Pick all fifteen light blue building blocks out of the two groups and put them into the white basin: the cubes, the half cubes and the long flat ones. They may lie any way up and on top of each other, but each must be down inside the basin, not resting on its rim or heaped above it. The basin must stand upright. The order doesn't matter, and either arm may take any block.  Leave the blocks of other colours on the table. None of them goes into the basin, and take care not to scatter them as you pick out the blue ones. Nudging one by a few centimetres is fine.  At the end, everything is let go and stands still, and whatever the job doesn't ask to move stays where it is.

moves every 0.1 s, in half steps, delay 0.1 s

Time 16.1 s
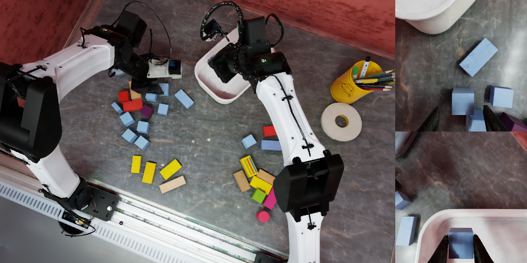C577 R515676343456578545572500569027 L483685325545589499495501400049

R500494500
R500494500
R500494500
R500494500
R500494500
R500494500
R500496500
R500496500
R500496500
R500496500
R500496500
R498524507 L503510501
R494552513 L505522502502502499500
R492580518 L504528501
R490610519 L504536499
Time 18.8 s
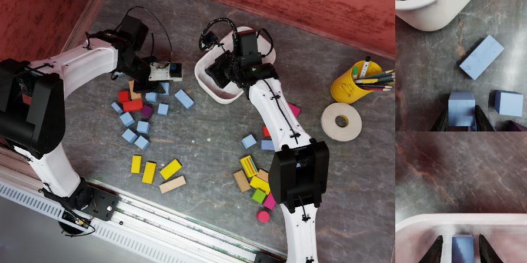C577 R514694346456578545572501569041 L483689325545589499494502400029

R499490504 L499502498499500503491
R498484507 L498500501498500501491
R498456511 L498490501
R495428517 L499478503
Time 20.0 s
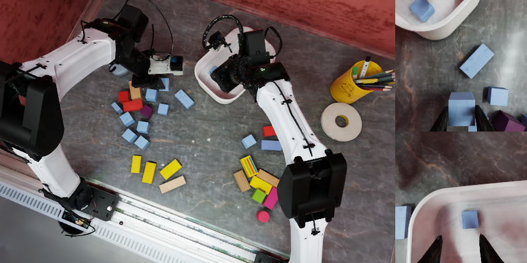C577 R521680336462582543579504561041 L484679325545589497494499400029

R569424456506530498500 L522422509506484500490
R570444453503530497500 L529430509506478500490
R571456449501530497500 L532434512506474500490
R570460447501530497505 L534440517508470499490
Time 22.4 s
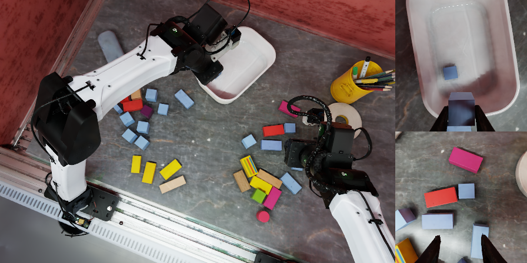C577 R574684281503591542599502488046 L522670333532591524560500420029

R529502481504510494500 L519480529511480496490
R523504487506508493500 L517478530511482496490
R522508484504508494500 L518478532511482496490
R522506485504508494500 L517480528512484498490
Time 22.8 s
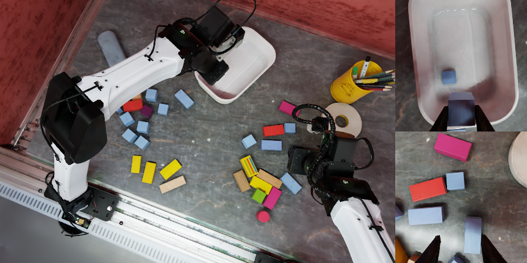C577 R577687278505591541599501484046 L524671335531591526565500424029

R520500491505506496500 L513482525510486498490
R521498492505506496500 L511482524510488498490
R518500491505506496500 L509482524510488498490
R517502489504504494500 L508482523510488498490
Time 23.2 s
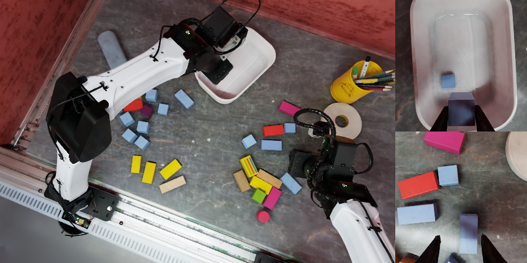C577 R578689277506591541598501482046 L526671335530591528567500426029

R516502490502504495500 L508482523510488498490
R514496493502504495500 L508482521508490499490
R513490495502504495500 L505480519508490499490
R511492496502502495500 L501480521508492499490
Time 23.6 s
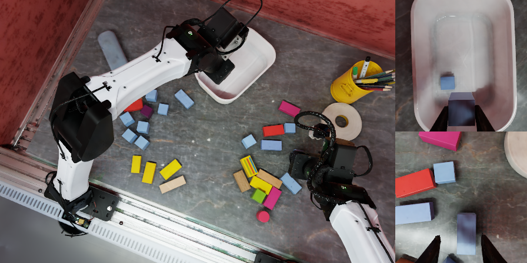C577 R579690276507591541598501481046 L527671336530591528568500427029

R511492494 L501480519510492498490
R511492494 L501480519510494498490
R509492495 L502482518508494499490
R508492497 L503482514508496497490
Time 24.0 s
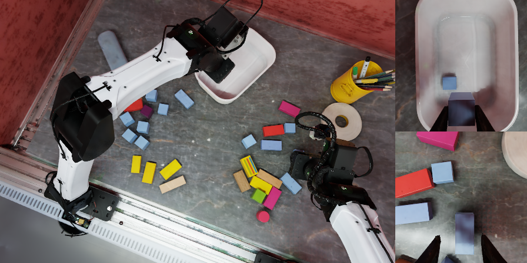C577 R580690276508590542598500480046 L527670337528591531570502429029

R503496497 L503488509
hold
R499502496
hold
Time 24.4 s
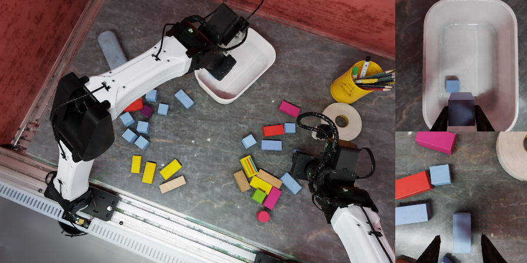C577 R580689276509590543598499480046 L527669339529590533571503430029

hold
hold
L499502496
L499502496
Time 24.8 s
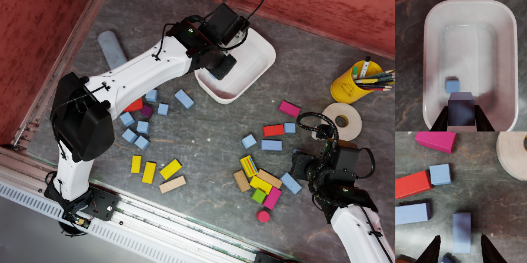C577 R580689275509590542598499480046 L527668339529590534571503430029

L499502496
hold
hold
hold
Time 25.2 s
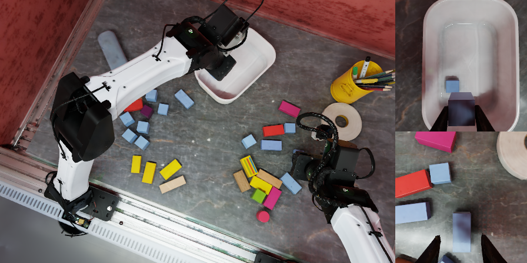C577 R580689275509590542598499480046 L527669338529590533571503430029

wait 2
R500522500 L512524498
R501546497 L522550496
R502556499 L530574493500502500490
R502556506 L533592496
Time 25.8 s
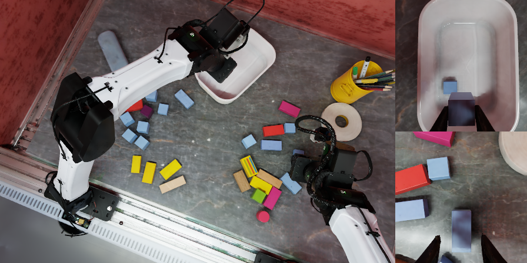C577 R580694273509591541598499480046 L529672337530589533570503429029

R503536514 L524594502
R503520520506500500500 L513584506
R502510518506500500500 L506552511
R503508514 L505526513
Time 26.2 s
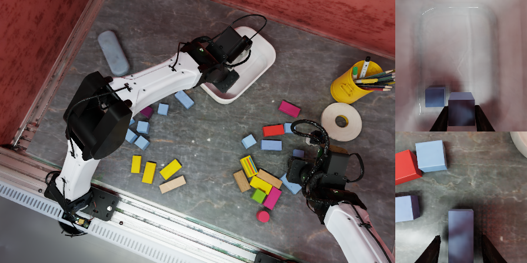C577 R580698274509590542598499480046 L532685335529590531569503428029

R501510508 L504514511
R502512506 L501514508
R501512504 L498516507
R501510504 L495518504
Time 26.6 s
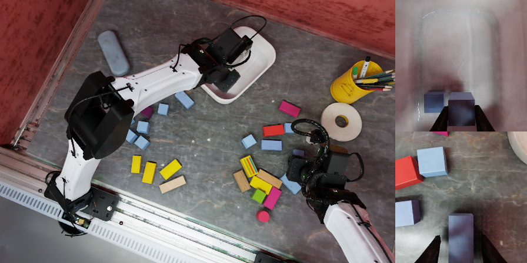C577 R580698274509590542598499480046 L533684337531589533570503428029

R501506502500500500472 L496516501497498503514
R501502502500500500472 L497506503499500503514
R501500502500500500485 L499500503500500500511
R500500500500500500491 L499496503
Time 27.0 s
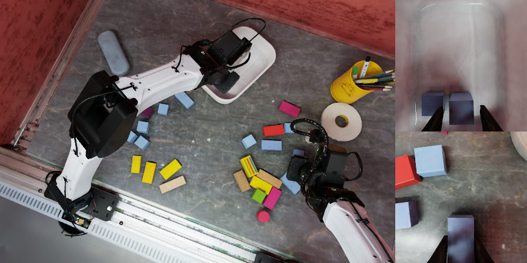C577 R581699275509590542598499480028 L532687336529590533570503429042

R500500500500500500491 L499494503
R502500499500500500491 L501494502
R501474502 L506476504
R499448504 L509456507
R489432523503494501490 L510432509
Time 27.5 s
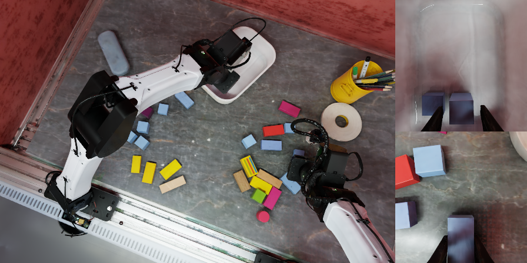C577 R581698274509591541598499480028 L533684337530590533570503429042

R480418546507490502490 L505426507
R470424562511486500490 L489446493495500504500
R460436564510482503490 L475464484494502507500
R451448565508480504490 L465476474494502507507
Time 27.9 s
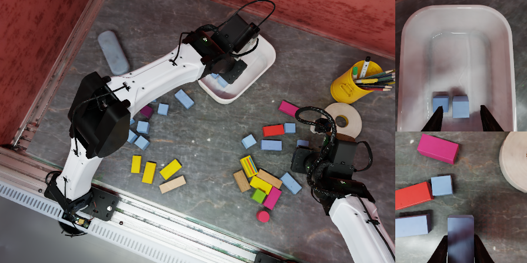C577 R579687283509588547599499484028 L535675339531589534570503429042

R449458565506480504490 L461466476497502503507
R448462568506478504490 L459454477498502501511
R447460571508478504490 L461440480501502497508
R448460572508478504490 L462438482503502497512
